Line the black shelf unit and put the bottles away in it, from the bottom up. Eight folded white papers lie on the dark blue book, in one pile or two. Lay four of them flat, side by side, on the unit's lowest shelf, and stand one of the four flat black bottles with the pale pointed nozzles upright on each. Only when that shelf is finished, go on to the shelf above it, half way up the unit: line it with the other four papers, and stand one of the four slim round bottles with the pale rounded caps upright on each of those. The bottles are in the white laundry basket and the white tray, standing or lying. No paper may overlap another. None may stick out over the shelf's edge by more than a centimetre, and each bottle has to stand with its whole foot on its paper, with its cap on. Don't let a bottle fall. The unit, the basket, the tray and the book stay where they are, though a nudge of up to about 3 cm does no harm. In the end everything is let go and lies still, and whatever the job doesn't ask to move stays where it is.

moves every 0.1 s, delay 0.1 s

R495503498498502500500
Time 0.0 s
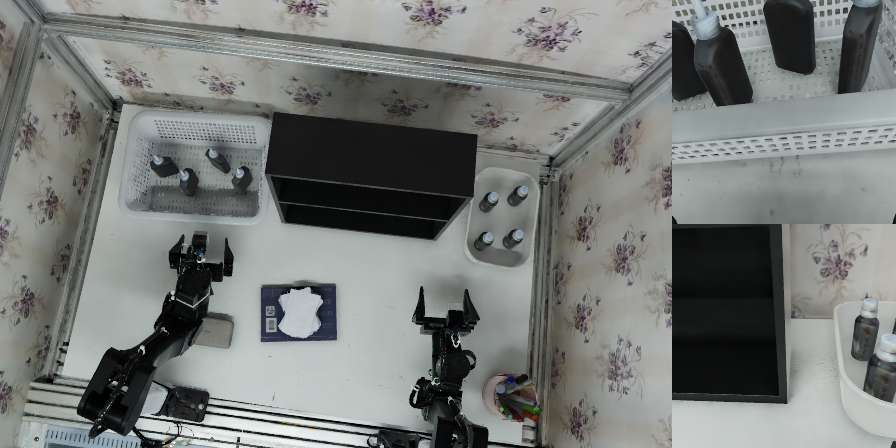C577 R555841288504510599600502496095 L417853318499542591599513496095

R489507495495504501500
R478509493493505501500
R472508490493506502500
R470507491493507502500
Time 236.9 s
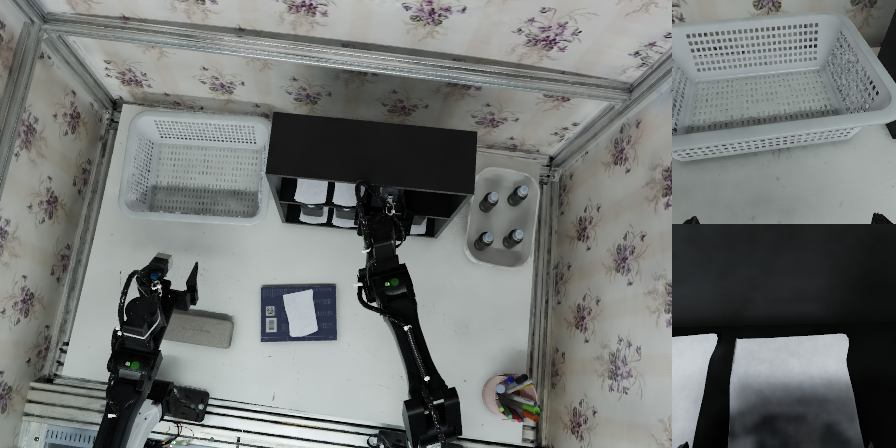C577 R520816336509546588599500489075 L409824299517543589598500481075

R500503498
R501504498
R501503498
R501502498
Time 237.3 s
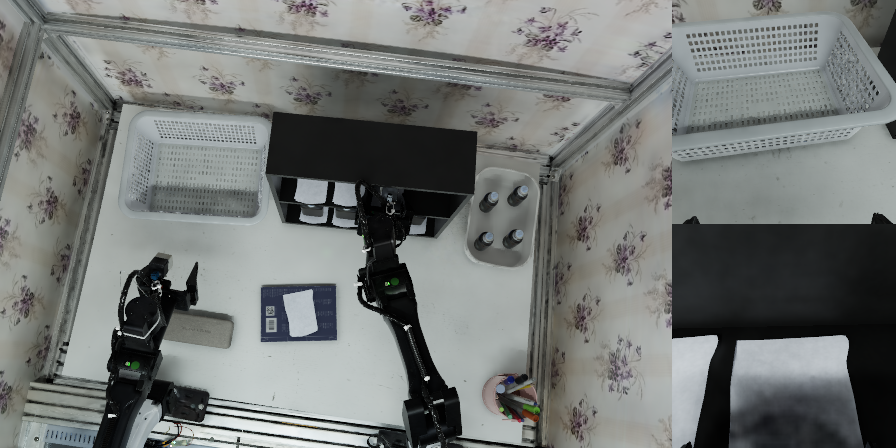C577 R520816336510547588599500489074 L409824299517543589598500481075

hold
R500497499501500501500
R500493499
R501486497503500501500
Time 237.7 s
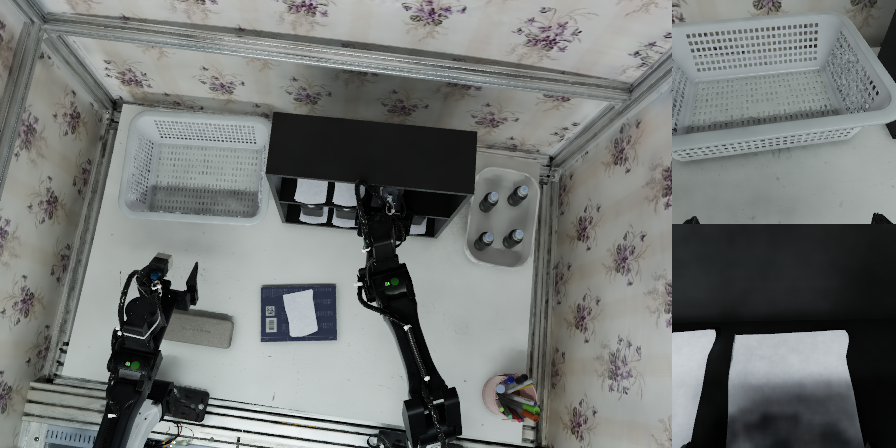C577 R520816336510548587599499489074 L409824299517543589598500481075

R501479495505500501500
R498481481501500500500
R495483467498500499500
R493480459500500499500
R489479455503499499500
R485487459505498500500
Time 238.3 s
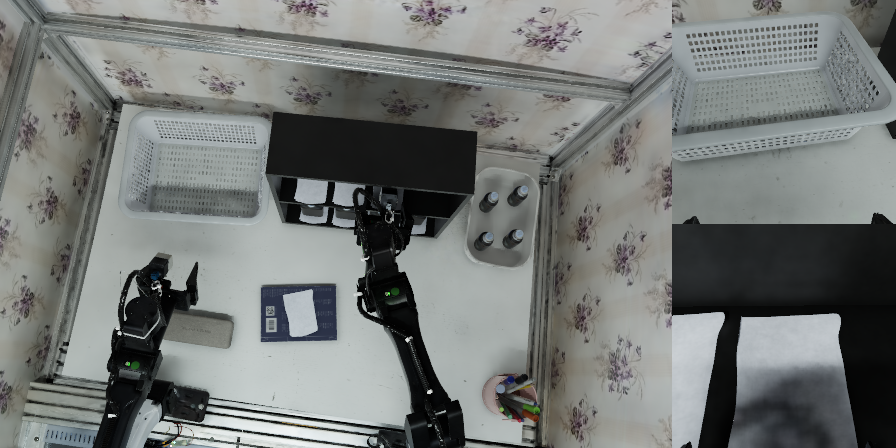C577 R519813329509549587600499490074 L409824299517543589598500481075

R483496464506498501500
R481504468506498501500
R479507470506498502500
R478507471506498502500
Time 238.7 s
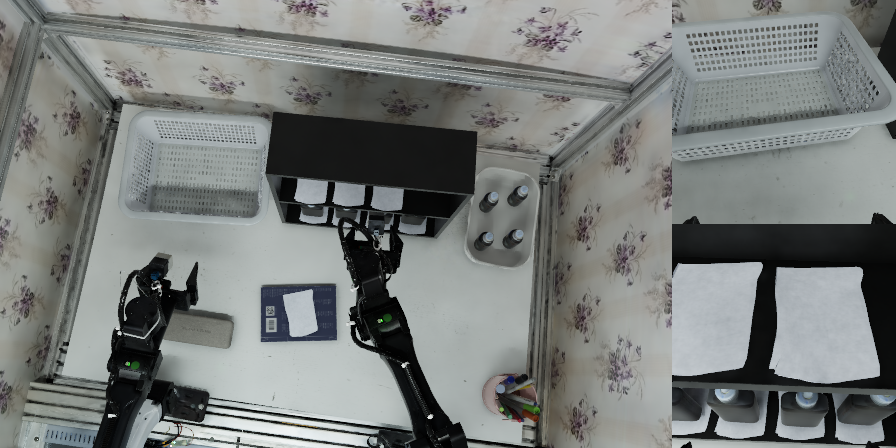C577 R513816317505550587600497495074 L409824299517543589598500481075

R478505471507499503500
R479505472507499503500
R480506472507499503500
R481507473507499503500
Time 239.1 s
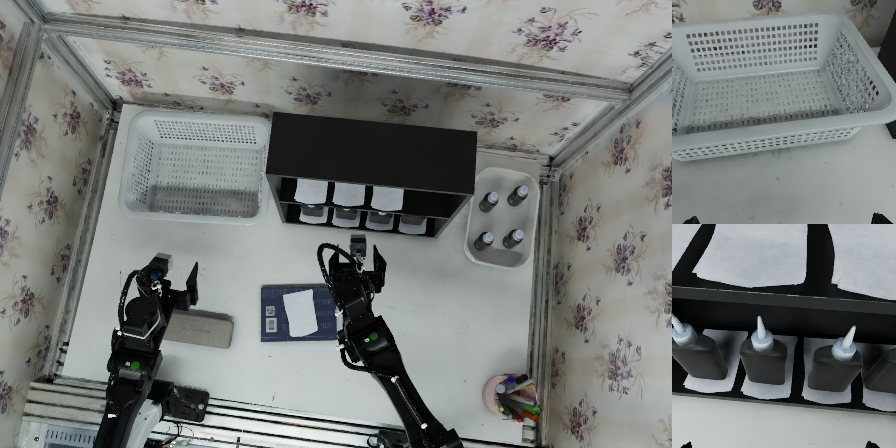C577 R504824307501550587600497501074 L409824299517543589598500481075

R481508473506499504500
R480509473506499504500
R480509473506499504500
R481510473506499504505
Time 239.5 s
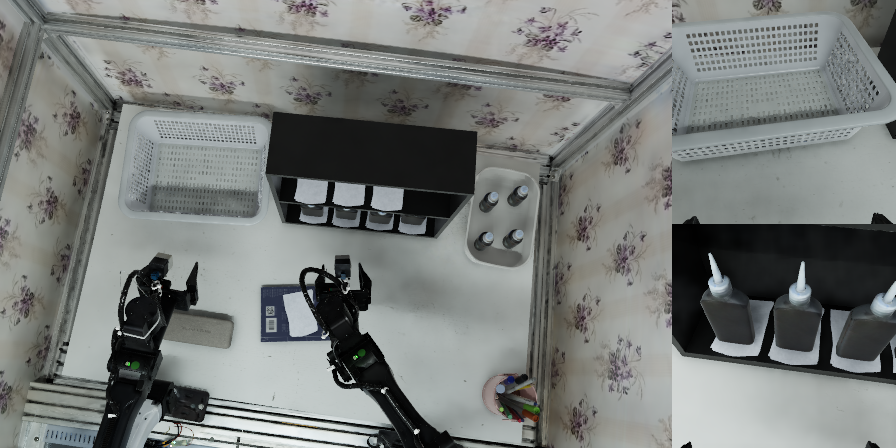C577 R497832298497550586600497506074 L409824299517543589598500481075

R481511474506499504505
R482513475506499504500
R482514476505499504500
R482517476505499503500
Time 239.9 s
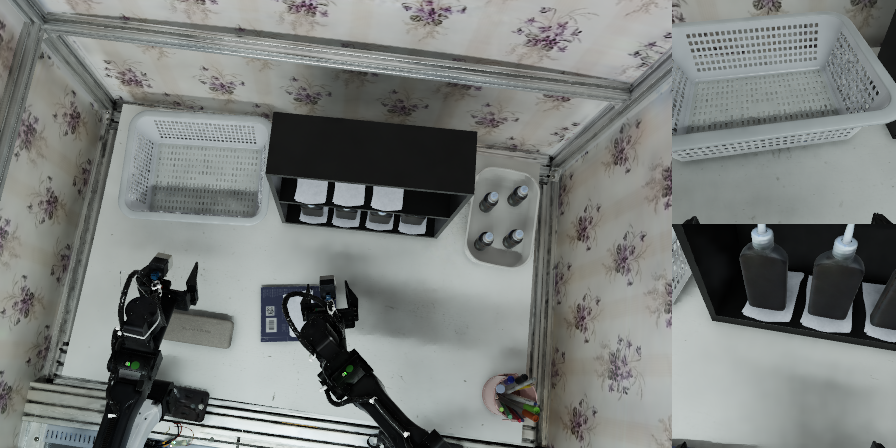C577 R489839289492550586599498511078 L409824299517543589598500481075

R482520476504499503500
R482524475503499502500
R483524475503499502500
R482522476503499503500
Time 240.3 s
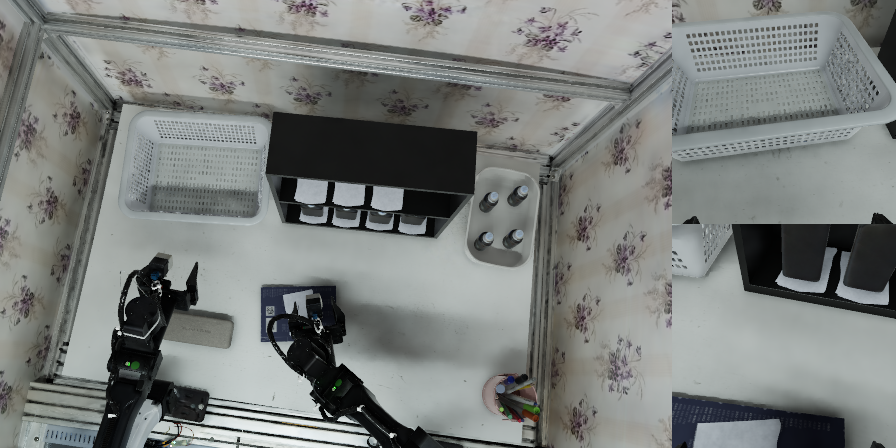C577 R481847280487549586599498517078 L409824299517543589598500481075

R484520478503499503500
R490514485503500503500
R495513489503501503500
R497512491503501502500
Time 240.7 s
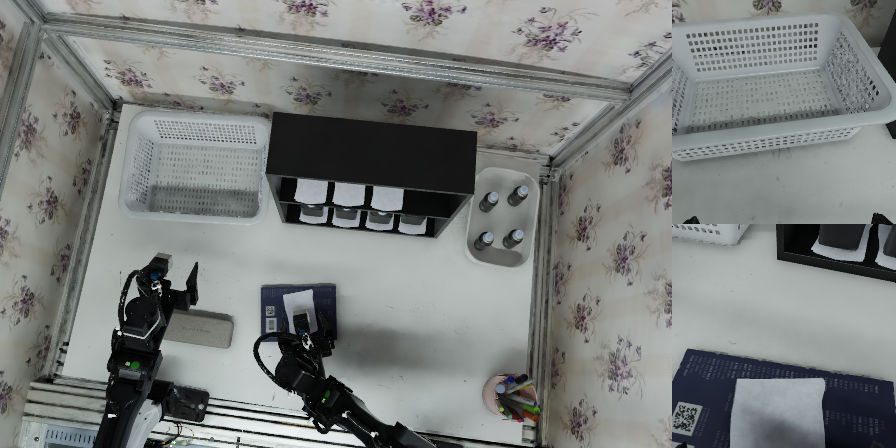C577 R475854273482549585598499521078 L409824299517543589598500481075

R497514490502500501500
R498513490
R500509493
R502508495
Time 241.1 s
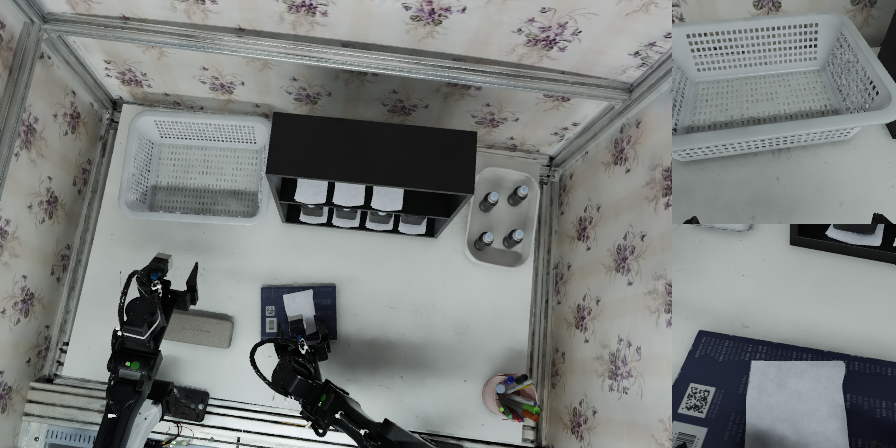C577 R472858271480549585597499523078 L409824299517543589598500481075

R504508497
R506509497502501501500
R506510497
R506509497
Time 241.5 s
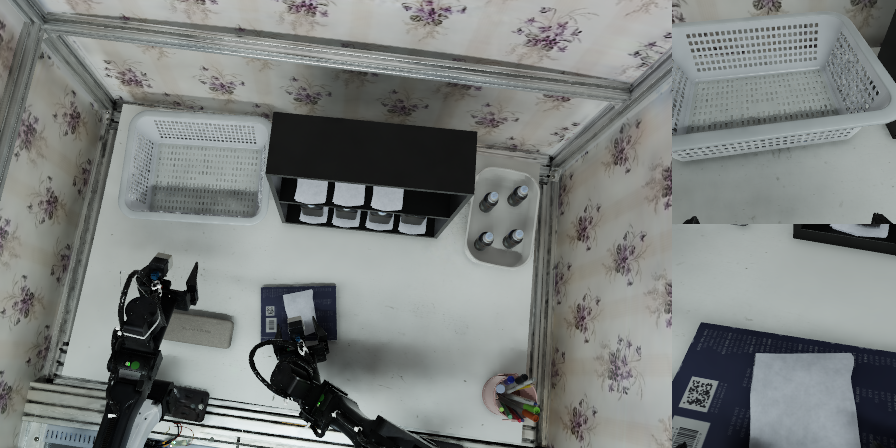C577 R472861270480549585597500523078 L409824299517543589598500481075

R504506498
R504503498
R505501497
R505502497
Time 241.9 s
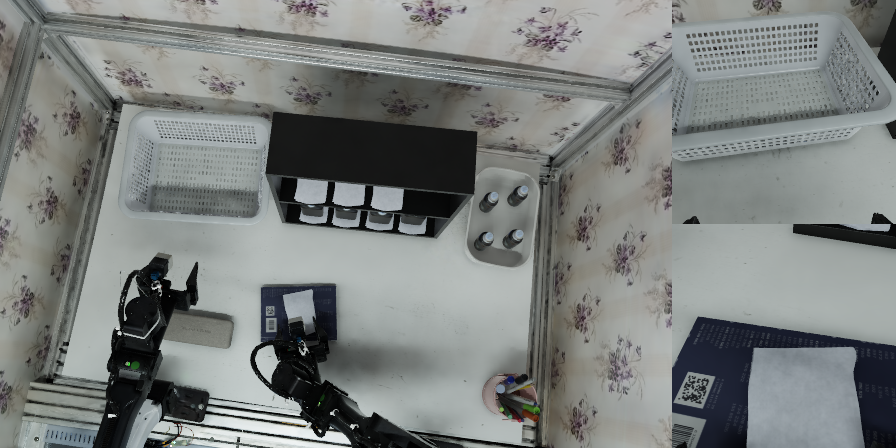C577 R472862270480548585597501523078 L409824299517543589598500481075

R506502497
R505501498
R503500499
hold
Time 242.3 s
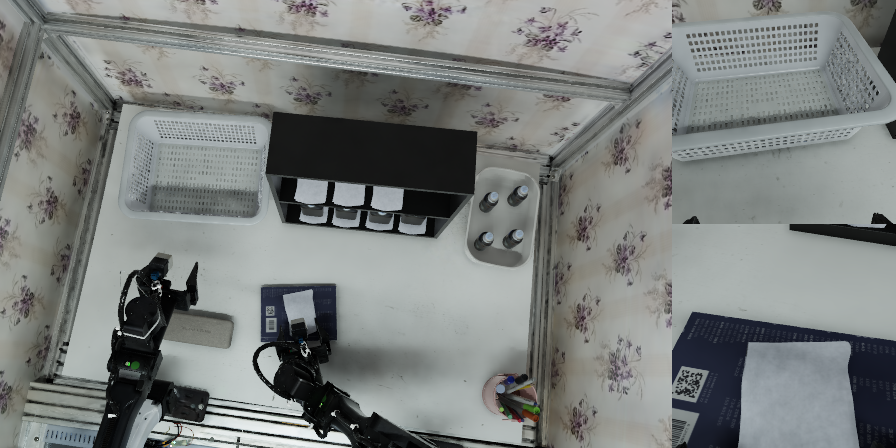C577 R473863270480548585597501523078 L409824299517543589598500481075

hold
hold
hold
hold
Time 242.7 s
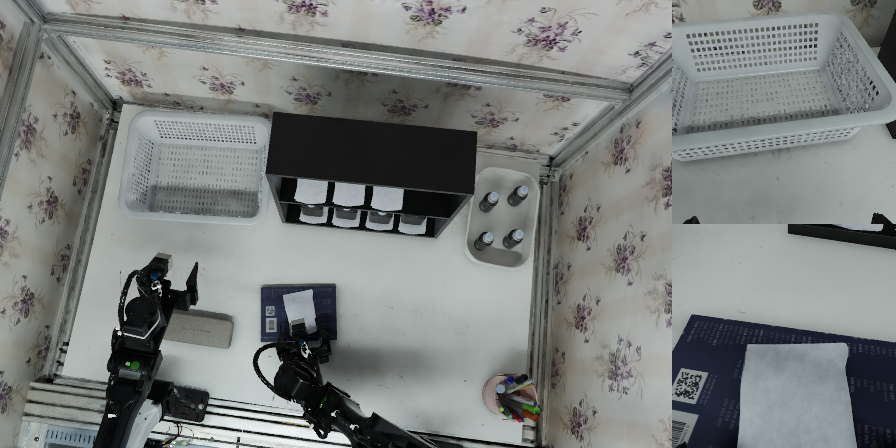C577 R473863270480547586598501522078 L409824299517543589598500481075

R500502502500501500500
R500504504
R500507504500502500500
R500509504
R500509504
R499506504500502501500
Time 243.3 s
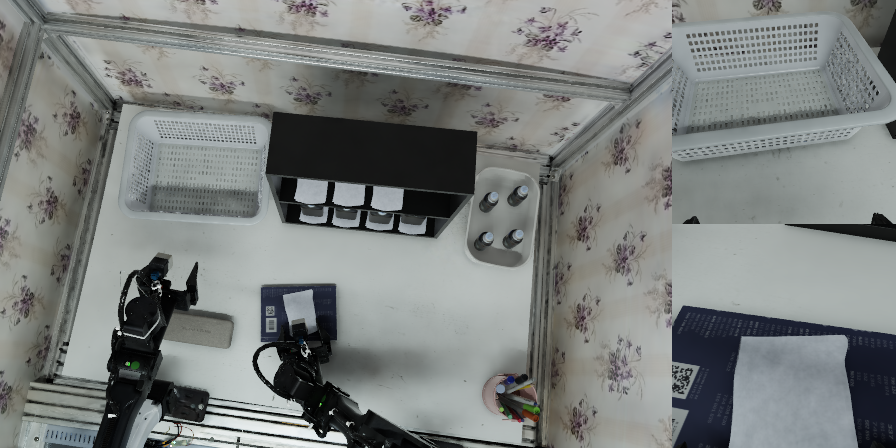C577 R473866270482548586598499521078 L409824299517543589598500481075

R500505504
R500505503
R499503503
R499502503
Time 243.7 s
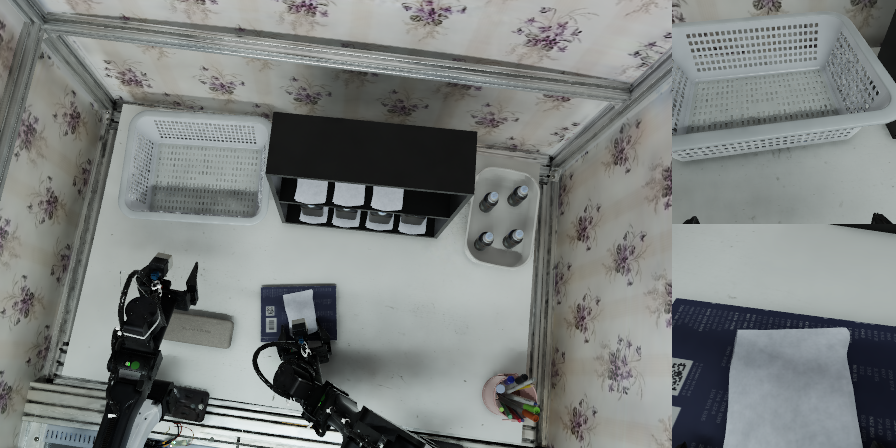C577 R474867270482548586598499521078 L409824299517543589598500481075

R500501503
R500501502
R500501502
R500501502
R500501502
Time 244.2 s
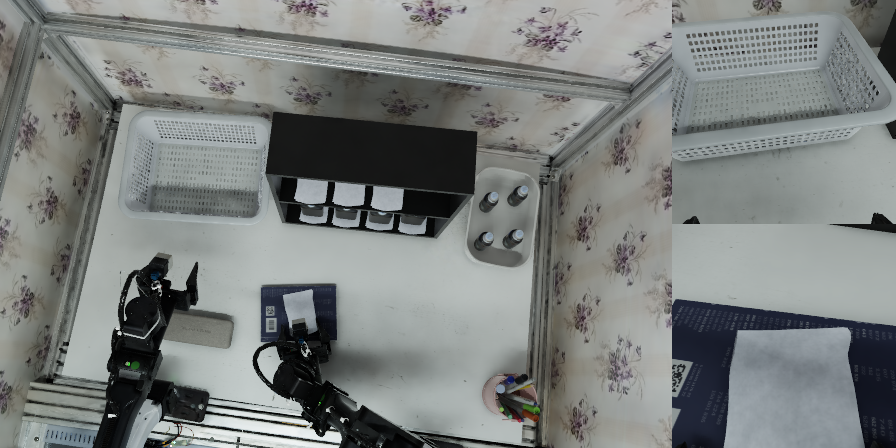C577 R473868270482547586598500520078 L409824299517543589598500481075

hold
hold
R499500501500500500495
R499500501500500500495
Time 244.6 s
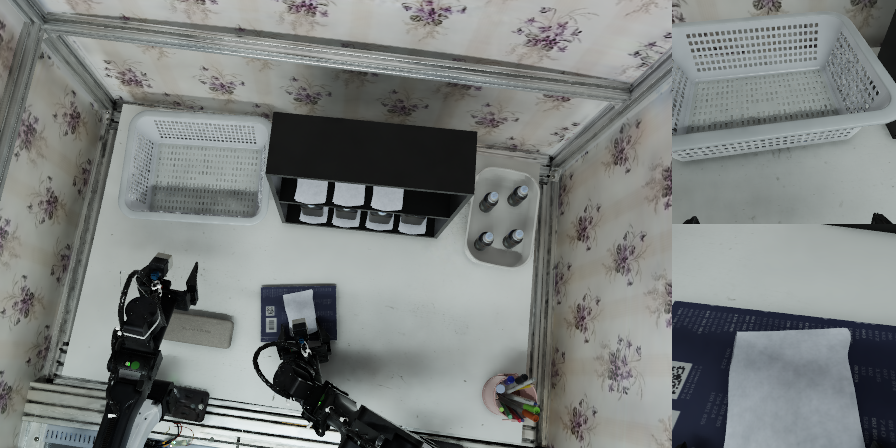C577 R473868270482547586598500520078 L409824299517543589598500481075

R499500500500500500495
R499500500500500500495
R499500500500500500495
R500500500499500500495
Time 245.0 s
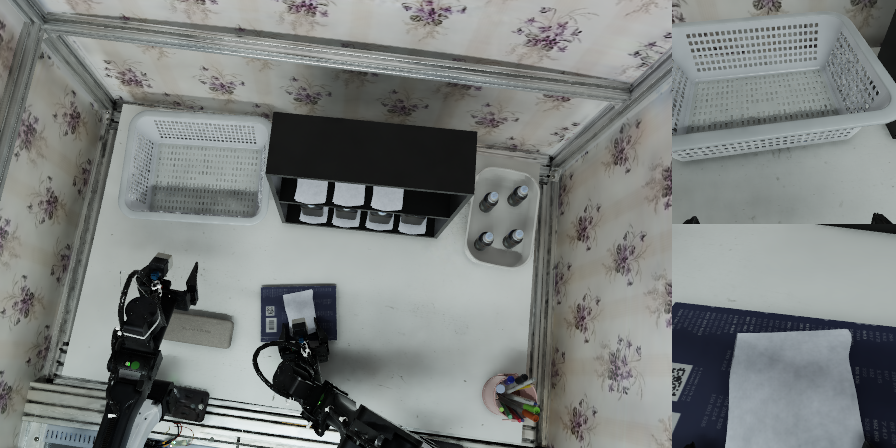C577 R473868271483547587598500520070 L409824299517543589598500481075

R500500500499500500495
R500500499499500499495
R500500499500499500495
R500500499500499500495
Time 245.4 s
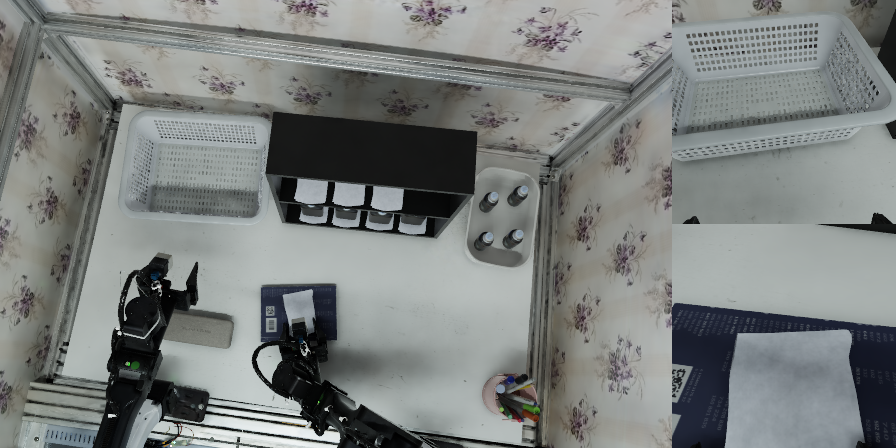C577 R473868271483547587598500519066 L409824299517543589598500481075

R501501499500500500495
R498492500501499502509
R497483501503500504500
R501475504502501503500
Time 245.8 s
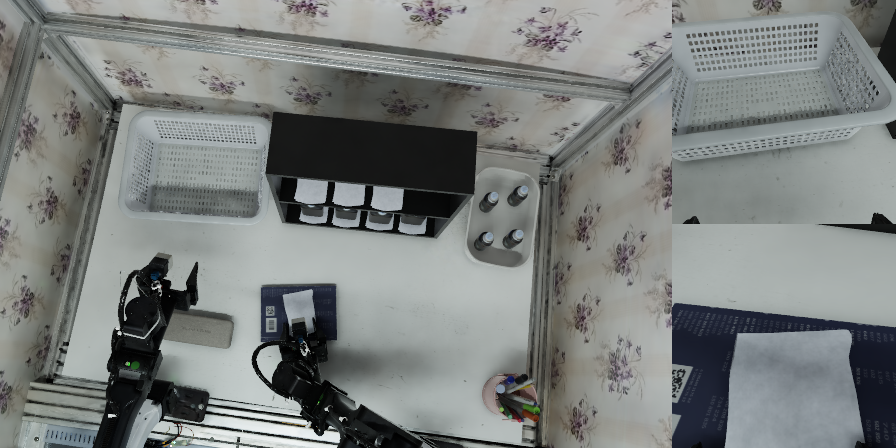C577 R473868271483547587598500519065 L409824299517543589598500481075

R505468506502501503500
R512462510502502502500
R517461513502502502500
R522465514501502500500
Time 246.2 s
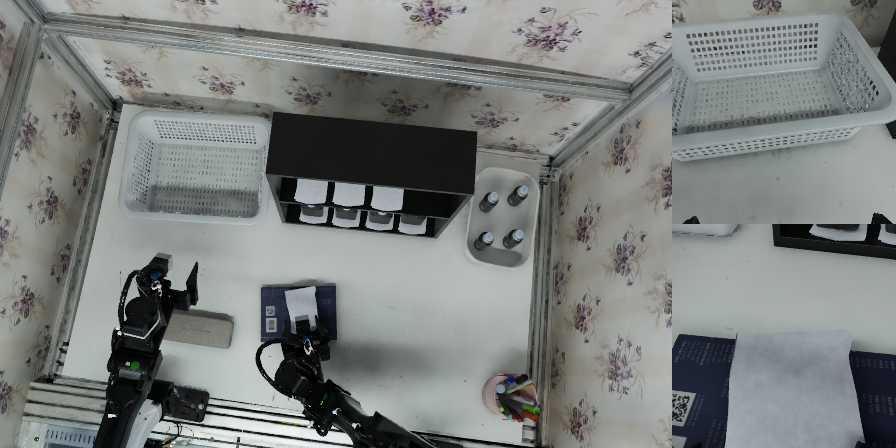C577 R475860273484545588599503517065 L409824299517543589598500481075

R524467513501501499500
R525469513501501498500
R526469513501501498500
R525468513501501498500
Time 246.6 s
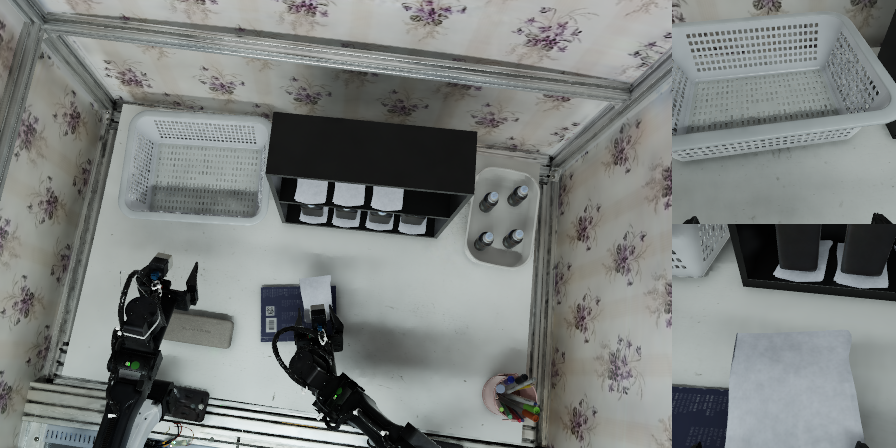C577 R484849278488544589599504512065 L409824299517543589598500481075

R524466514502500499500
R523464515503500500500
R524463515503500500500
R524464514503500499500
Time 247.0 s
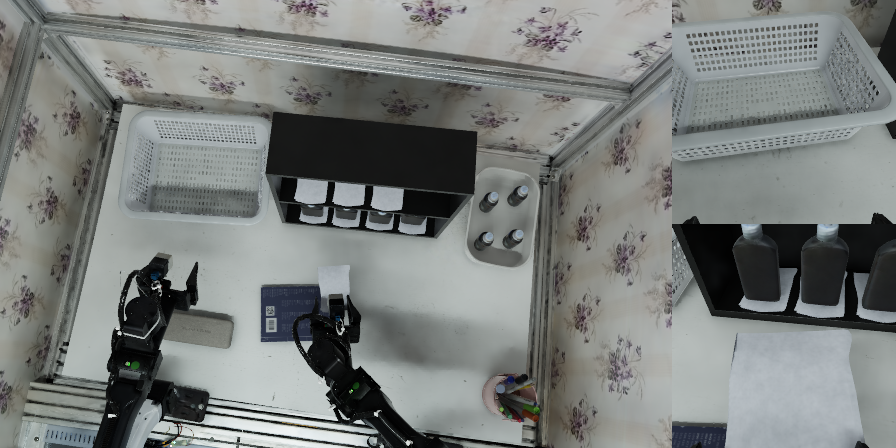C577 R494841283492543590600504507065 L409824299517543589598500481075

R524464514502500499500
R524465514502499499500
R525465514502499499500
R525465513503499499500
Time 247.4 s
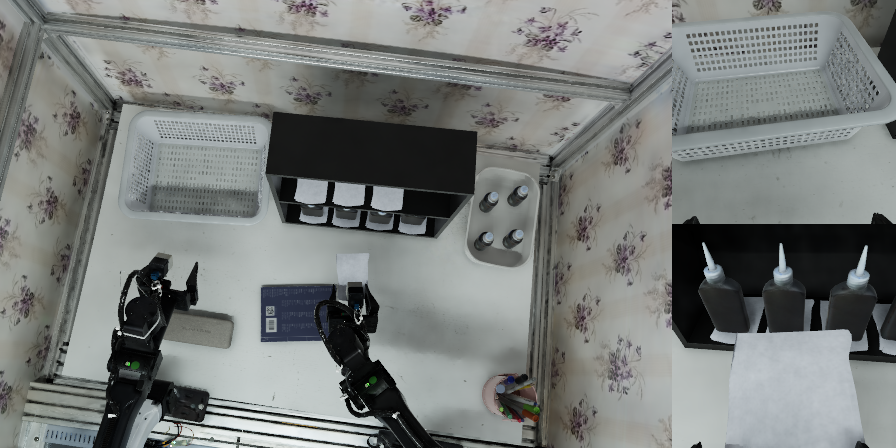C577 R504832289496542591600503503065 L409824299517543589598500481075

R524465512503499499500
R524464513503499499500
R525464513503499500500
R525464514503499500500
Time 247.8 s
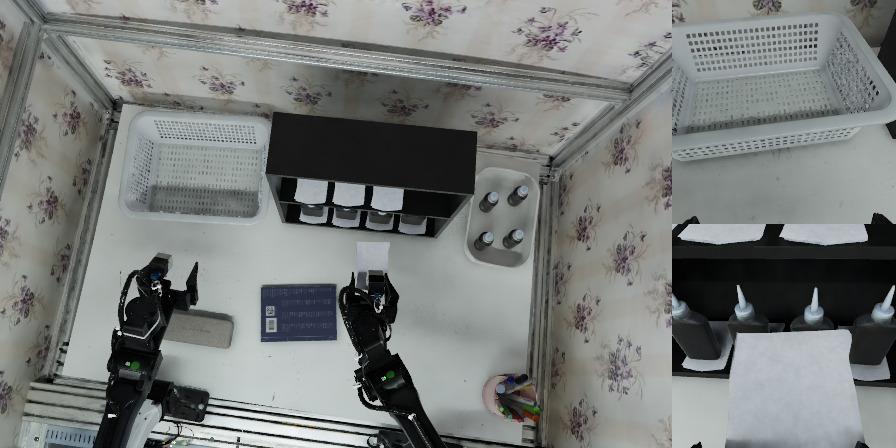C577 R514824294500541591600503499065 L409824299517543589598500481075

R524465513503499500500
R523468515502498499500
R523472517501498499500
R524477520499498499500
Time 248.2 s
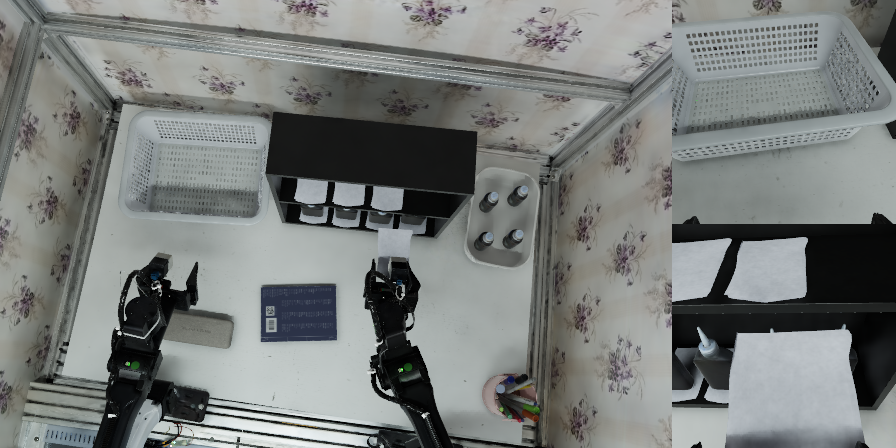C577 R524815300504540592600503494065 L409824299517543589598500481075

R524483523497498499500
R524490526496499498500
R521493525496499498500
R513495519497498498500
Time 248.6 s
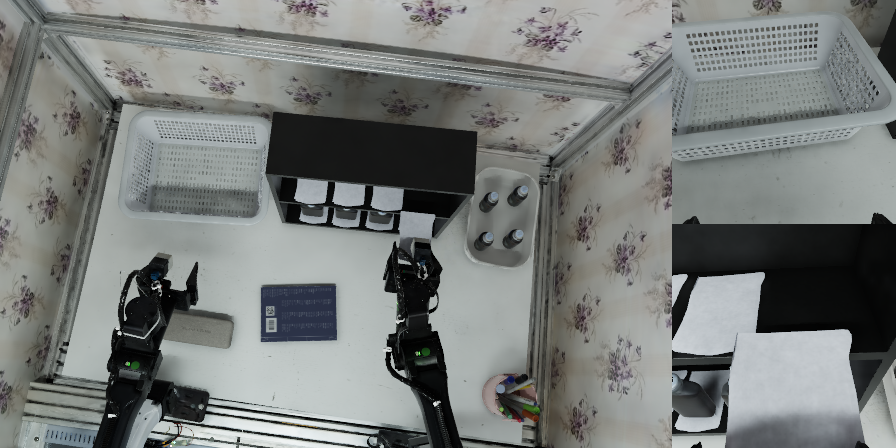C577 R535810308508542590599503490065 L409824299517543589598500481075

R508497518497497498500
R505497517498497499500
R504497519499498499500
R503497516499498499500
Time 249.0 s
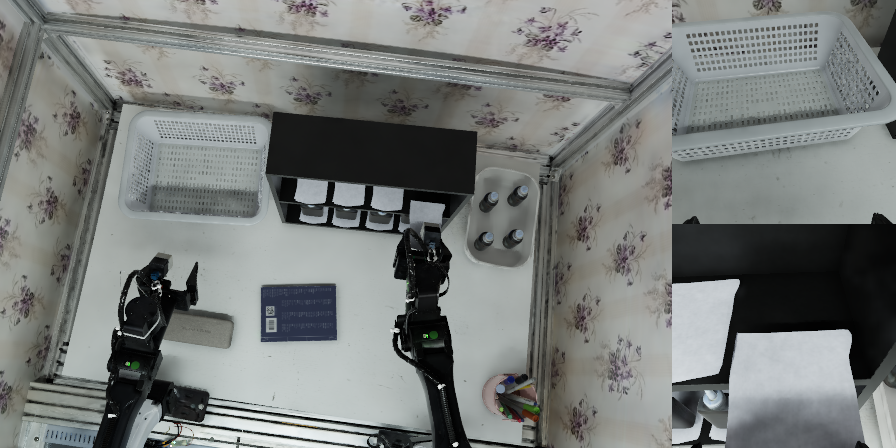C577 R539811314510547588599501489065 L409824299517543589598500481075

R502496513
R501494511
R500494511501497499500
R499495512502497499500
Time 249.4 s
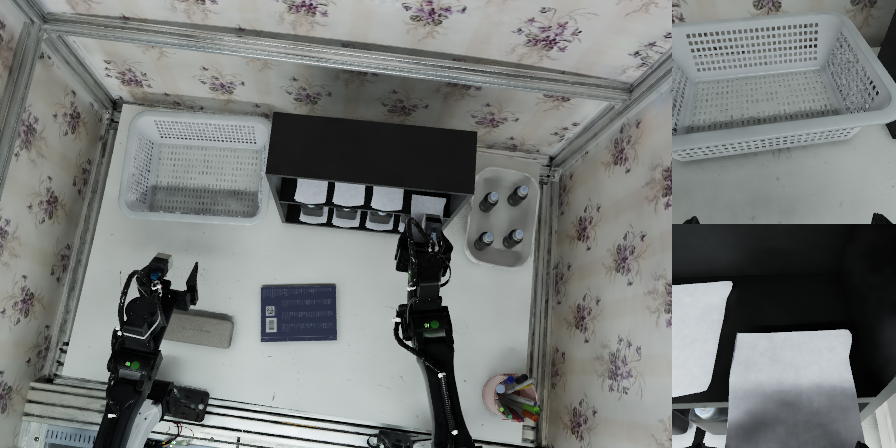C577 R540813317510549587599500488065 L409824299517543589598500481075

R500495513502498499500
R499495512502498500500
R499492510503498500500
R499490507504498500500
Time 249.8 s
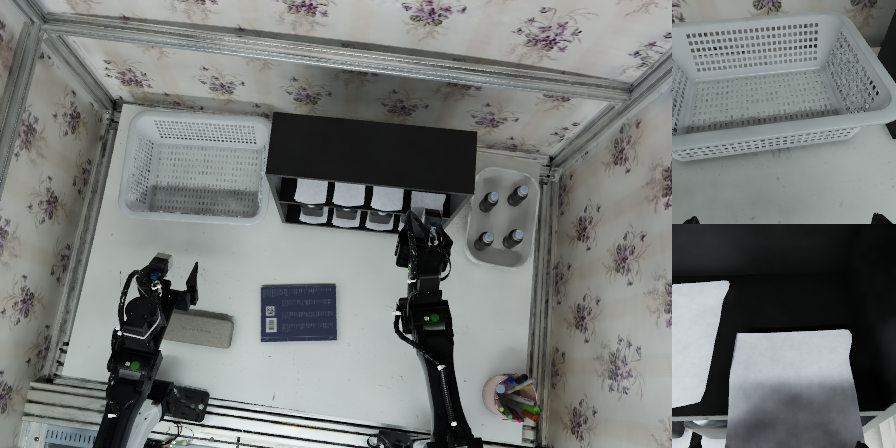C577 R540814320510550586599500489065 L409824299517543589598500481075

R498490505504498500500
R498489505504498500500
R498490505504498500500
R498490505504498500500
R498490505504498500500
R499490505503498500500
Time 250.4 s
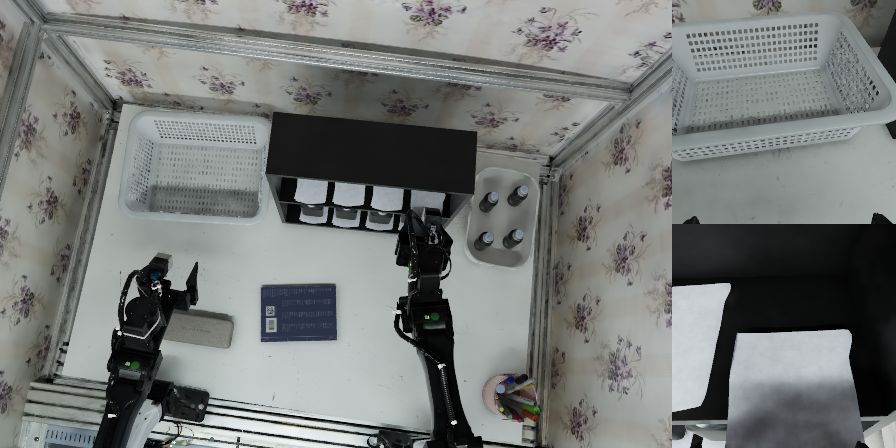C577 R540814320509549586599500490065 L409824299517543589598500481075

R500493504
R500497502
hold
R500503500
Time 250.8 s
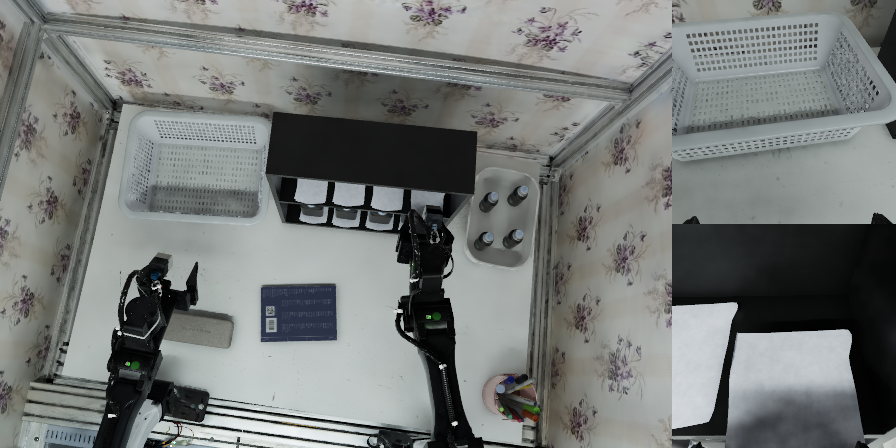C577 R540811321508547588600501491065 L409824299517543589598500481075

R500503500
R500503499
R500502499
hold
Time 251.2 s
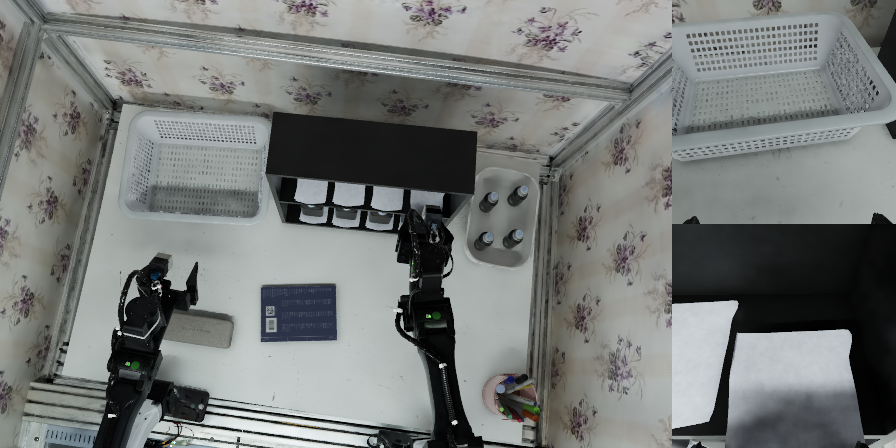C577 R540811321508547588600501491065 L409824299517543589598500481075

hold
R500501504
R501500510501500500500
R502502518
R503502522
R503499518
R502498516501500500500
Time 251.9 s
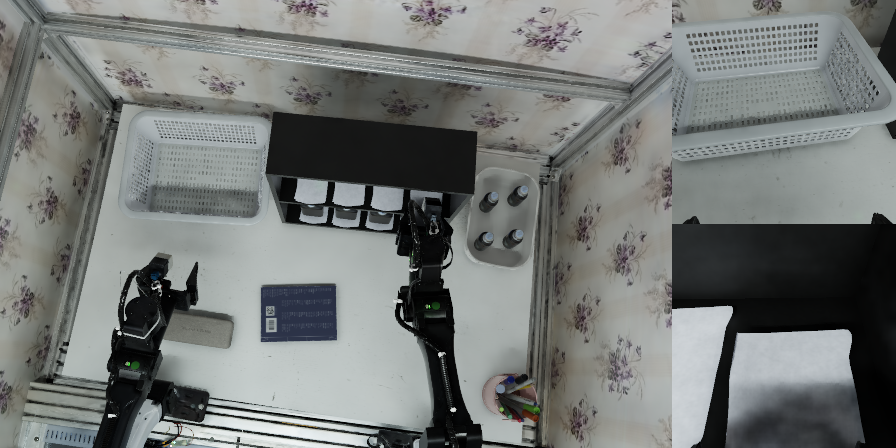C577 R540814326508548587600500491065 L409824299517543589598500481075

R501497513
R501497513
R501501511
R501501509
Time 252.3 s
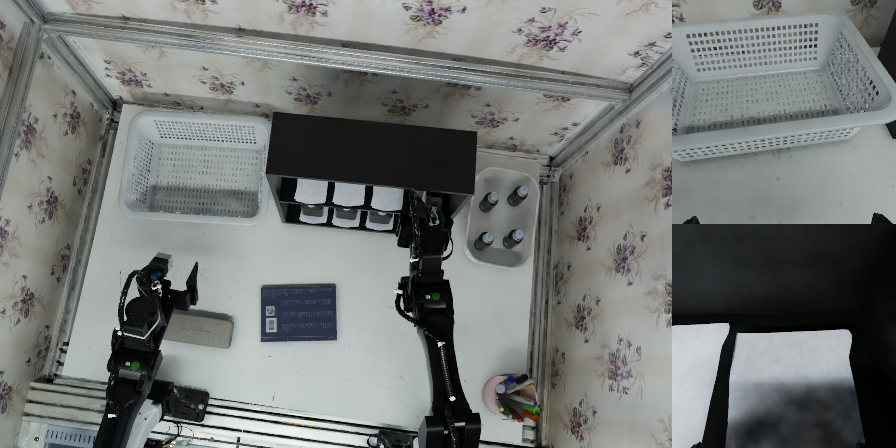C577 R541814330508548587600500491065 L409824299517543589598500481075

R501501508
R501501507
R501501508
R501500507
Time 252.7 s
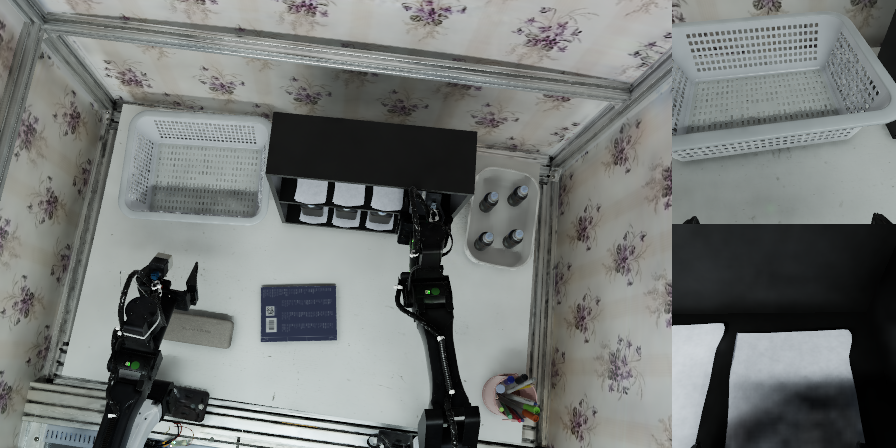C577 R541816332508549587600500491065 L409824299517543589598500481075

R500498505
R500498503
R500498502
R500498502
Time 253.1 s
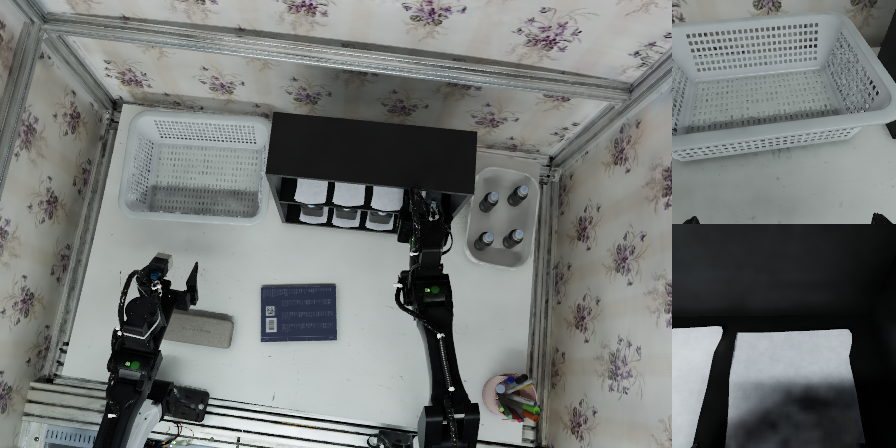C577 R541817333508548587600500491065 L409824299517543589598500481075

R500498502
R500498502
R500499502
R500498501
hold
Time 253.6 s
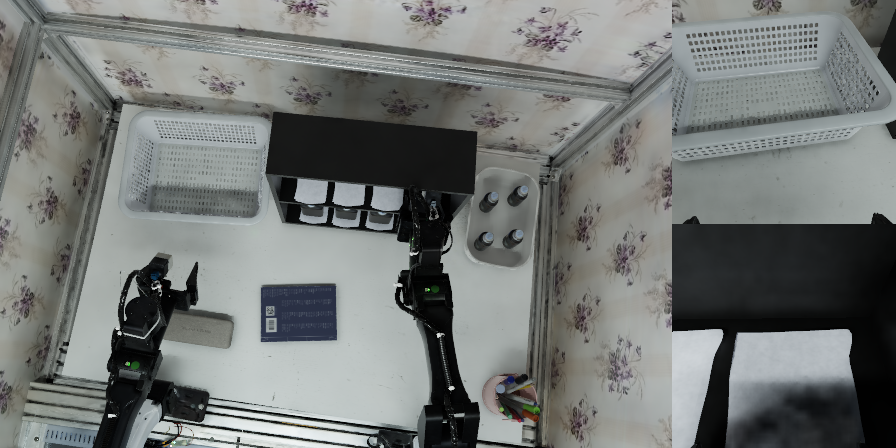C577 R541816333508548588600500491065 L409824299517543589598500481075

hold
hold
hold
hold
R500500500500500500514
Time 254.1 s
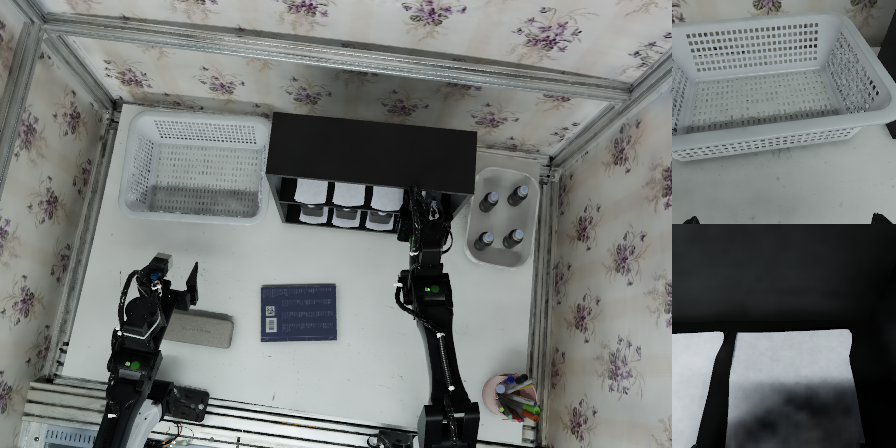C577 R541816334508547588600500491065 L409824299517543589598500481075

R500500500500500500508
hold
hold
hold
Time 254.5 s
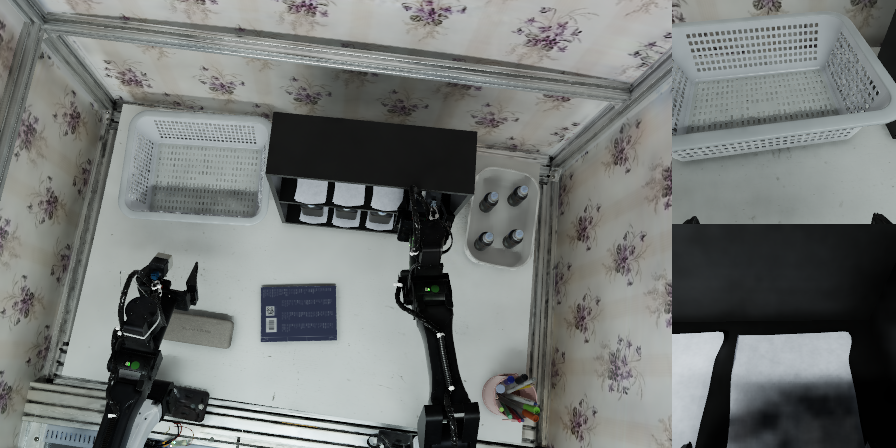C577 R541816334508547588600500491074 L409824299517543589598500481075

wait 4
R500497499
R501493498501500500500
R500488497502500500500
R501484495503500500500
R498486483500500499500
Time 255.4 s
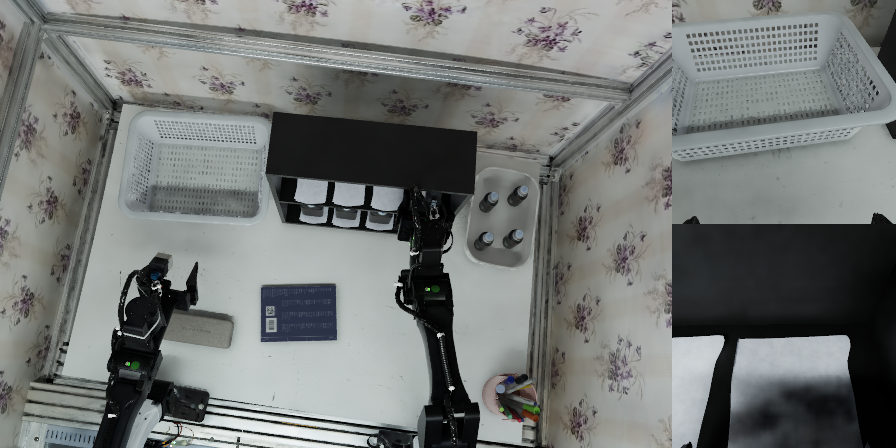C577 R541815334508547588600501491074 L409824299517543589598500481075

R496489471496500499500
R493488460495500500500
R492492453494501500500
R495506452491501502500
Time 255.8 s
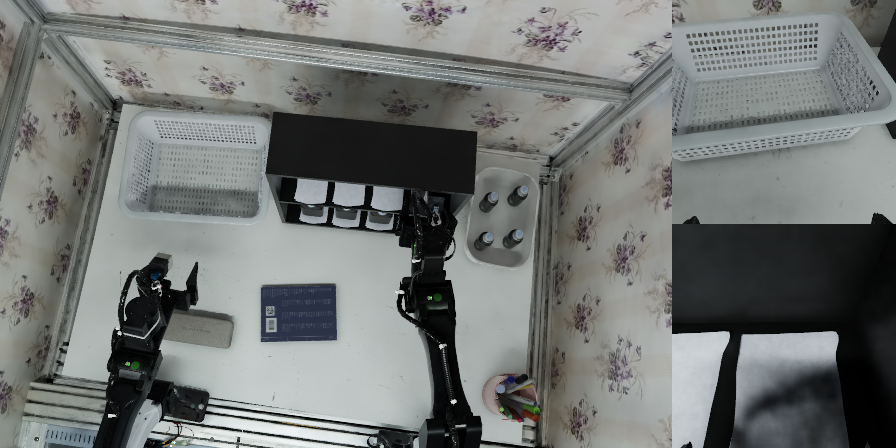C577 R541811328507547588600500491074 L409824299517543589598500481075

R501517452488502504500
R514528457486503505500
R522532462486503505500
R529532467486503505496
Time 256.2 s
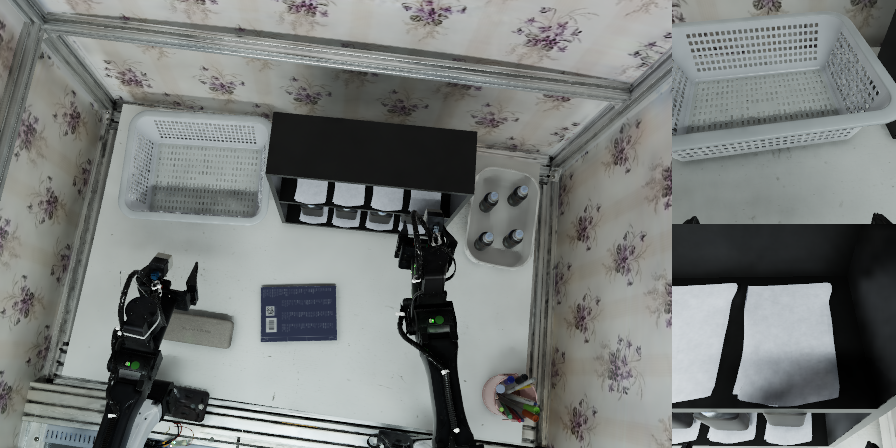C577 R541812317507553584600501491074 L409824299517543589598500481075

R529531470487502505496
R526531472488501505495
R524531473488500504495
R524532478487499504495
